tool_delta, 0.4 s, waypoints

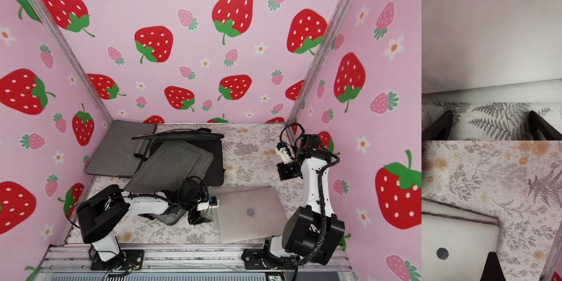R 291 708 389, -17 93 32, 96 8 26, 0. L -30 866 280, 65 76 1, 2 0 -100, 87. Camera 879, -2 78 63, 100 2 0

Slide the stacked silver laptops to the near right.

R500500500500499502500 L526504515497506501501
